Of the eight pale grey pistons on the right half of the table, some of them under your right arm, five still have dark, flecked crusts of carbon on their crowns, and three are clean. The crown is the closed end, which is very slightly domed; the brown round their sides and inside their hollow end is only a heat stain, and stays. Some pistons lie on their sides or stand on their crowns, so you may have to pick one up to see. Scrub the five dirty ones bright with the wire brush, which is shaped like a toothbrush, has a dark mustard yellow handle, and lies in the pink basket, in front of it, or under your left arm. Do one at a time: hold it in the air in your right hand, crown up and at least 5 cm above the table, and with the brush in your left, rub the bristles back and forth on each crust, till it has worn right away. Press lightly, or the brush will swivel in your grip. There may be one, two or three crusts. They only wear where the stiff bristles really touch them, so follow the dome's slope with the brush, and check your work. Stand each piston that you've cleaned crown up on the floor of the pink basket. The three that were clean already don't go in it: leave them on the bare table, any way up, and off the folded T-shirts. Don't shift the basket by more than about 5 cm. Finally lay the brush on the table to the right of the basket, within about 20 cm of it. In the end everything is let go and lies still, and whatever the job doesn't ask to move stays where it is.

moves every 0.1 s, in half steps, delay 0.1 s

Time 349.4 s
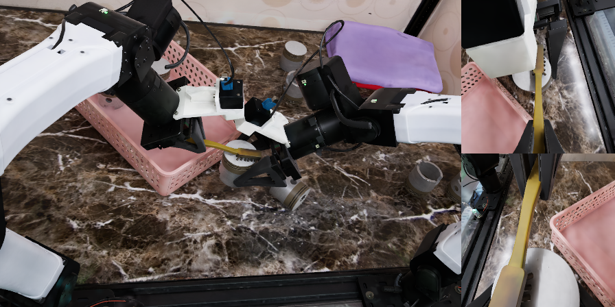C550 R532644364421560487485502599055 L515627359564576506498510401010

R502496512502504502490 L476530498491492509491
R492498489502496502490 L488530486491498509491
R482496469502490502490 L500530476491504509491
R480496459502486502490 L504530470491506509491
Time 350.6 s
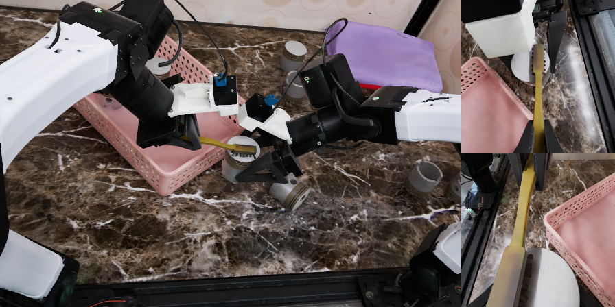C550 R533644366421560489487502599055 L514627361565576508501509400010

R499496506 L483474495506504503491
R497496504 L460474484500508500491
L443482475495506493491
L439478473492502485491
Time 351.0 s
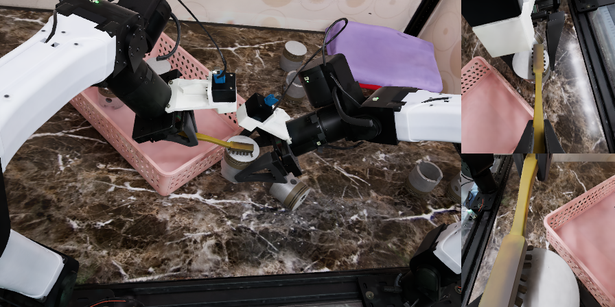C550 R533643366420560489487501599055 L511626361562578508499510401010

L432492482485488478491
L422510492478474474491
L447514492479478479491
L482512483482492483491
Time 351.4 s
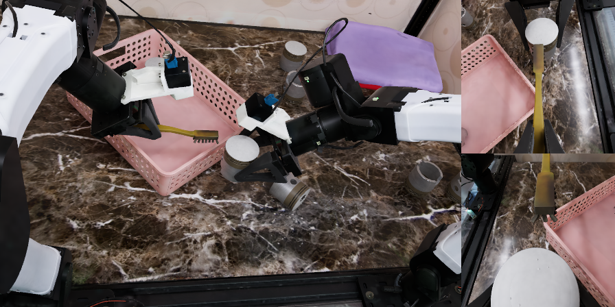C550 R532643366420559489487501599055 L496626362566575512512505401010

L511502479490504486491
L513498482494504487491
L510498485494502489491
L510500485493500491491
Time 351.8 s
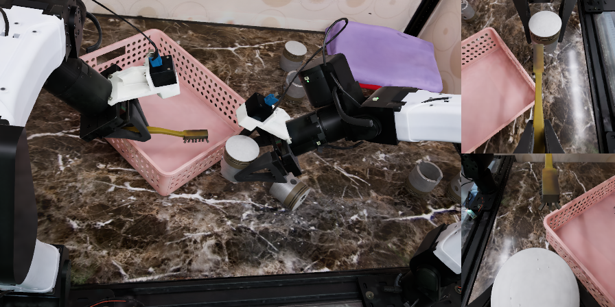C550 R532643366420559489487501599055 L495626361568573511514502401010

L508500487493500493491
L505500491495500495491
L503498496
hold
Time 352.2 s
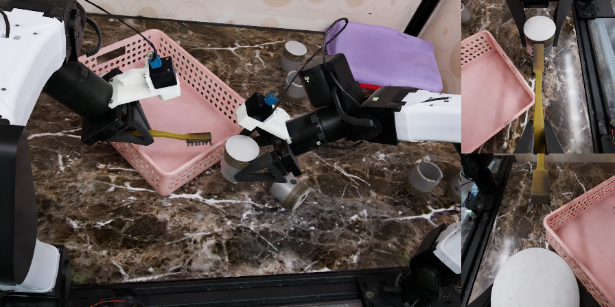C550 R532643366420559489487501599055 L496626360570571508513498401010

hold
hold
hold
R478500535500514500490 L507500495500504500491
R457500568500530498490 L514500490500508500491
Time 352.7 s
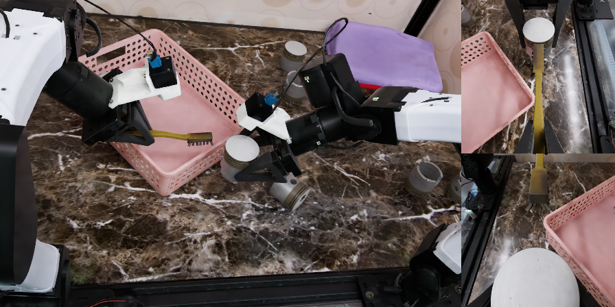C550 R532643366420559489487501599055 L496626360571570508513498401010

R426506604499540494490 L525500482500514500491
R410520624498546490490 L536500475500520500491
R399526630498548490490 L527500482502516500491
R398526628498550490490 L514500490502508500491
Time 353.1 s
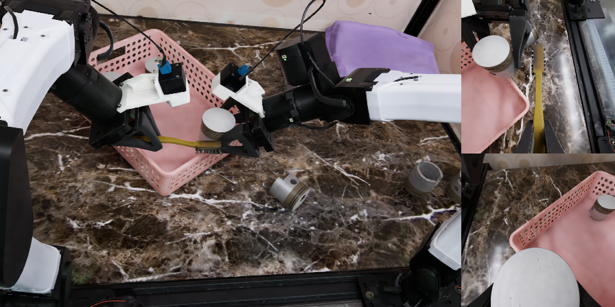C550 R521642381420560501503501600055 L500626357571570502505498400010

R393522631501552494490
R388520637503554496490
R388548623504554499490
R391576607502552498490
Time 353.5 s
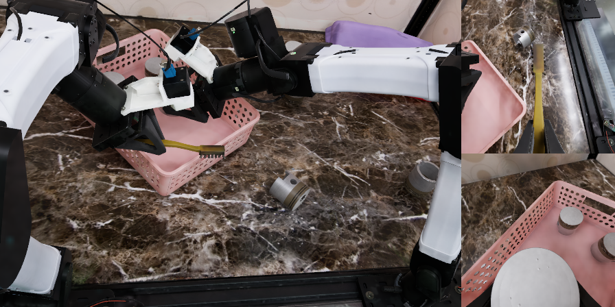C550 R502643401422560519524500597055 L501627356571570501504497400010

R407614569501542496490
R416634544499532494490
R454624523499522494490
R480602515501516494490
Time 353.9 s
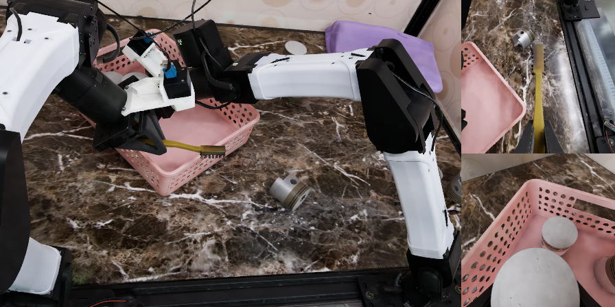C550 R486659411427562530539501592055 L501626356571570501503498400010

R498566512503514496490
R502546512504512499490
R503538509502510498490
R506542503501508496490
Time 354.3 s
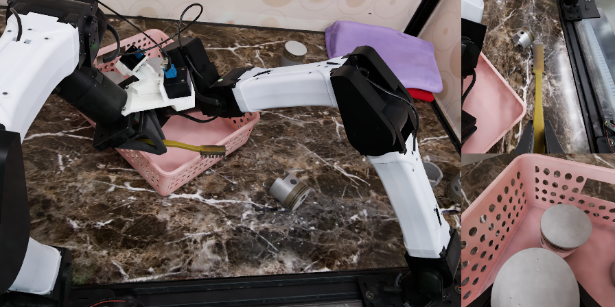C550 R484666412429562532542501591055 L501626356571570501503498400010

R510546501499506494490
R510546500499506492490
R510546500499506492490
R510546500499506492490
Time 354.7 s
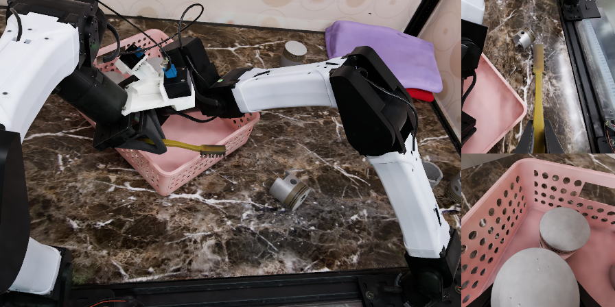C550 R484666412428561533542501591055 L501626356571570501503499400010

R510544498499506492515
R509532497499504494515
R503512496500502498513
R500504498
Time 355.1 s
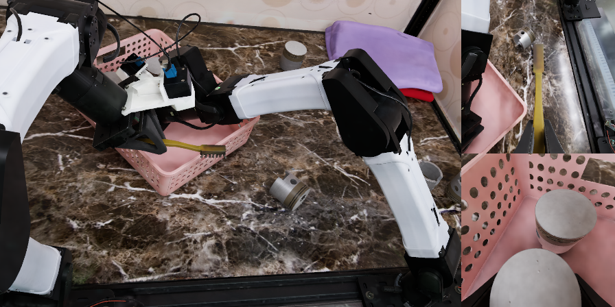C550 R485671412431563534544500590068 L501626356571570501503499400010

R524504485490502484500
R548502477482504471500
R581464460478508460500
R601410450478510458500
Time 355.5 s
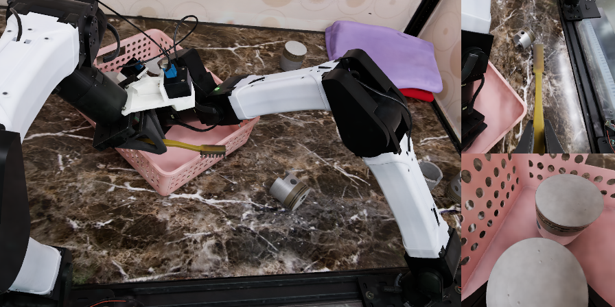C550 R488673411435569533546500589069 L501626356571570501503499400010

R618372441478512458500
R623356438479514462500
R629378435479514464500
R636402432477514462500
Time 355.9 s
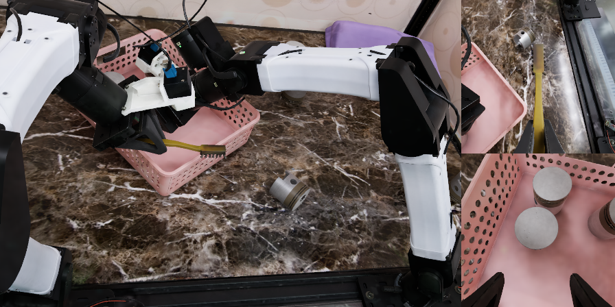C550 R501656404449581530551500586069 L501626356571570501503499400010

R645438427475514462500
R653462422474514460500
R664486418472514459500
R672502417470516457500
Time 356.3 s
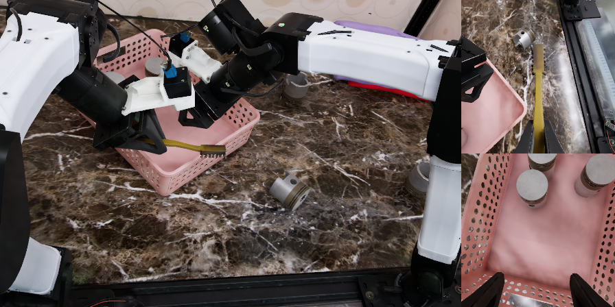C550 R519646395464590525556500583069 L501626356571570501503499400010

R674510419470516459500
R670508422469516461500
R665508428473516466500
R656508431473514468500
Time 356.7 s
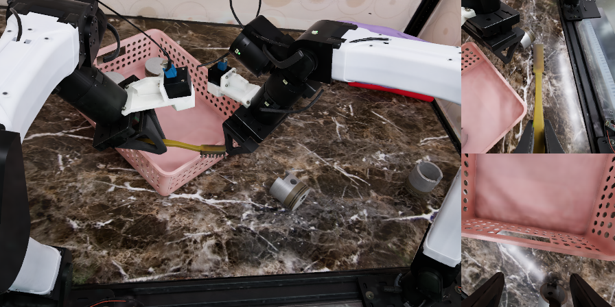C550 R541650383482597514561500579069 L501626356571570501503499400010

R652522430473514468517
R646534433473514468517
R607524447477510476510
R566504463484506485500
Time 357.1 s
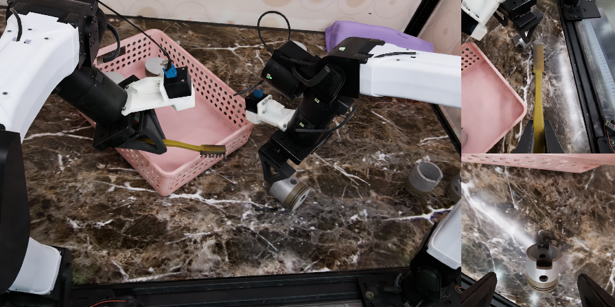C550 R561656375497600504567499575085 L501626356571570501503499400010

R531484480493504495500
R524480485494502497500
R524482485494502497500
R525482484494502497500
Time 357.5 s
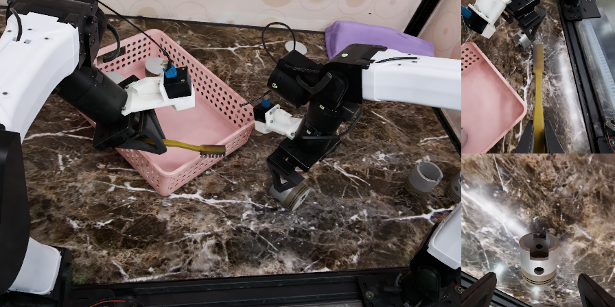C550 R564657373500600501568499574085 L501626356571570501503499400010

R522484485495502495500
R518492487495500495500
R512498490495500495500
R505500495
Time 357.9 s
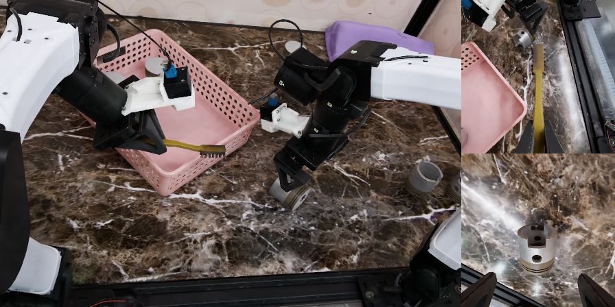C550 R567655372501600500568499573085 L501626356571570501503499400010

hold
hold
R496500501
R496500501
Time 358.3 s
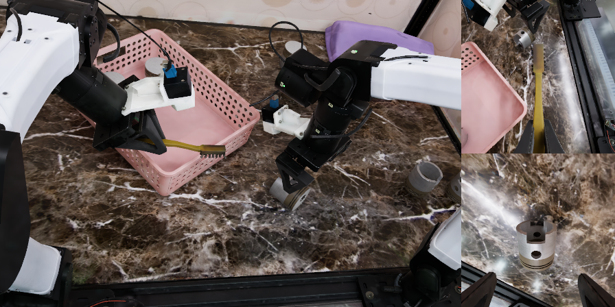C550 R567655371502600499568499573085 L501626356571570501503499400010

R496500501
R496500501
R496500501
R496500501
R496500501
R498500502
R486516512505498505500
R477532521509496509500
R482554513505496507500
R496574501500496500500
R503572494497496495500
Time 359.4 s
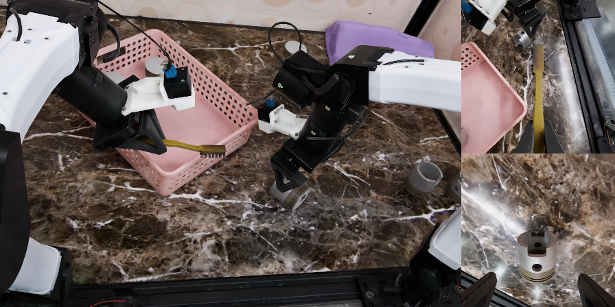C550 R565658373499600502568500573085 L501626356571570501503499400010

R505562495
R505544497498498498500
R507536495
R505528497496498497483
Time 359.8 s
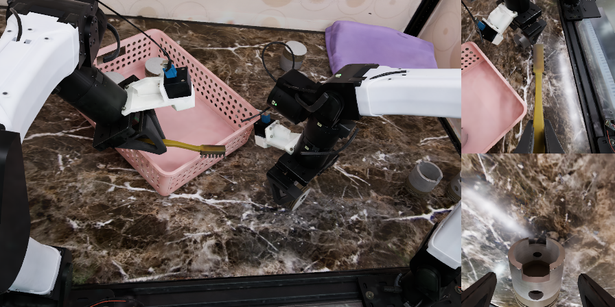C550 R566666372500600501568500573085 L501626356571570501503499400010

R505522495497498495483
R505518495497496495491
R505514495
R507512497
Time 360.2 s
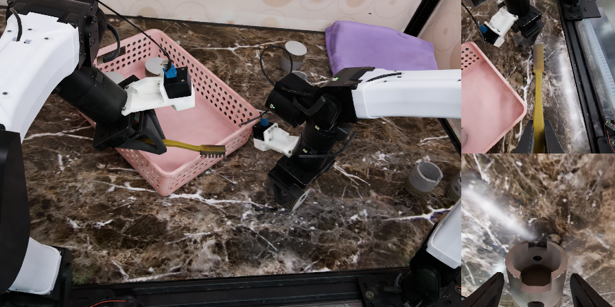C550 R566667372500600500568500573069 L501626356571570501503499400010

R507512497
R507512497
R505510495
R505506497
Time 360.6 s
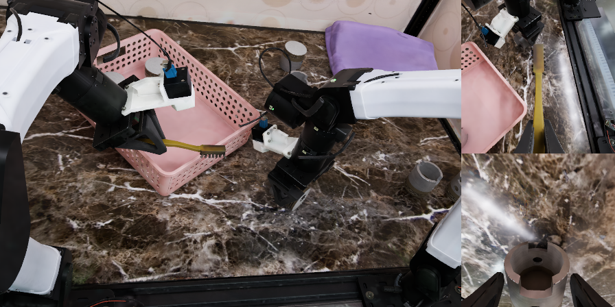C550 R566668372501600499567500574069 L501626356571570501503499400010

hold
R502500500500500500460
R500500500500500500460
R500500500500500500460
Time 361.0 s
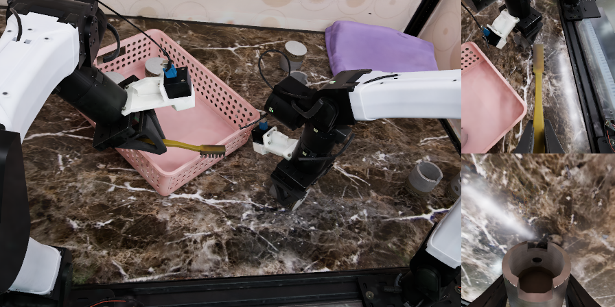C550 R566669371502600499567500575055 L501626356571570501503499400010

R500500500500502500460
R507470495498524498460
R514442488497548493490
R507428495499570496490
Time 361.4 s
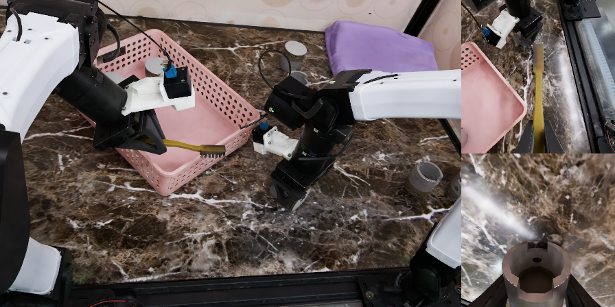C550 R567669371503600498570499572055 L501626356571570501503499400010

R495418505506586503490
R493434509507594505490
R497452504505598505490
R502468502504600503490
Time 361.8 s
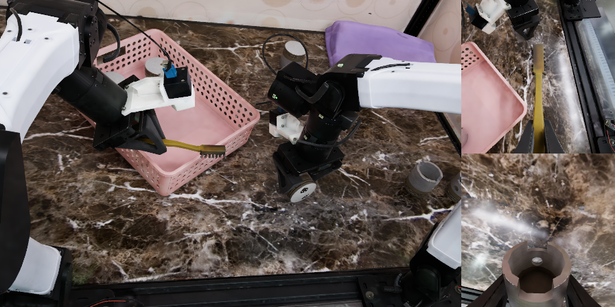C550 R567661371503600498591499542055 L501626356571570501503499400010

R500474502504602503490
R497474504506602503490
R495474503505602505490
R491474509507598507490
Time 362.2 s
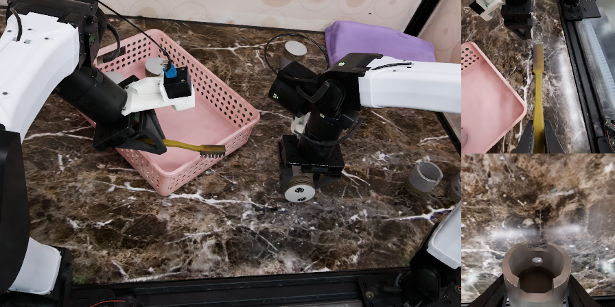C550 R567661370503600497600497497055 L501626356571570501503499400010

R483476516508592511490
R483492516510574512490
R483508516510558512490
R493524509507538507490
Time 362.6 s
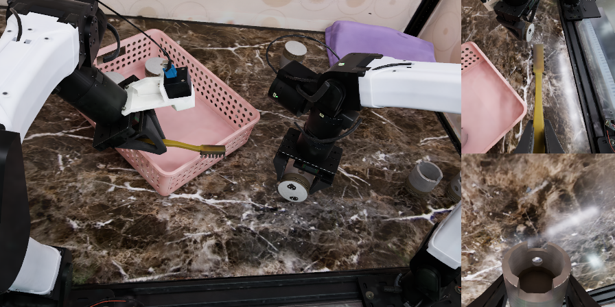C550 R565662370501600498591499459055 L501626356571570501503499400010

R502536502502524502490
R502530500502514500490
R504526501500508498490
R502514502500506500490
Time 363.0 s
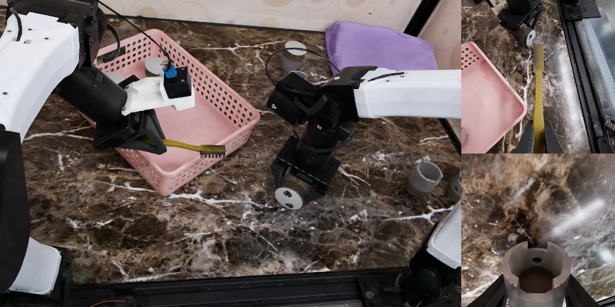C550 R566667369500600498586498449055 L501626356571570501503499400010

R497502506
R497498506
R499498504
R499498504
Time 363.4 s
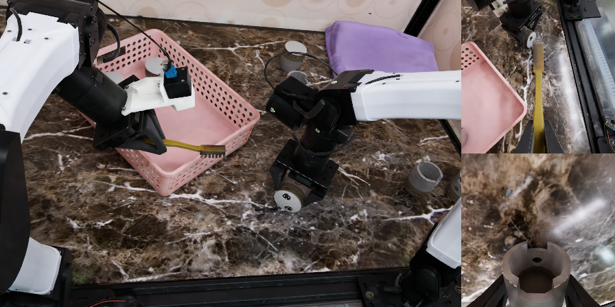C550 R566669369500600498586499449055 L501626356571570501503499400010

R501496504
R502498502502504500535
R502498502502504500535
R500498502502502500530
